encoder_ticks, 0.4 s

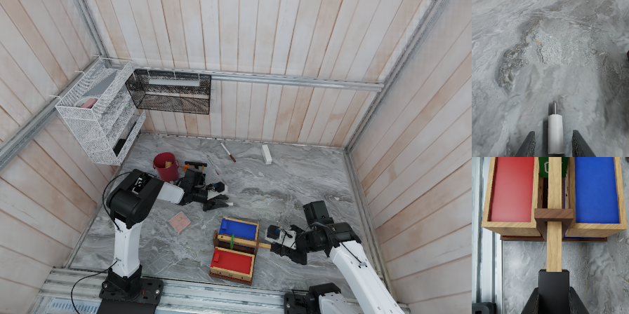R joints 14 55 41 -62 -33 -65, 142 -171 135, 5 59 -81, 99 -11 -1, 23. L joints -20 120 56 16 52 43, 352 29 27, 10 -88 -47, -99 -10 -2, 33. Camera -106 -41 880, 64 4 -77, 9 -100 2
2207,2673,2513,1344,1670,1306,23,1816,3415,2680,2227,2644,2541,33

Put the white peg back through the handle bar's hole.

2207,2673,2513,1344,1670,1306,12,1814,3445,2680,2251,2637,2537,32
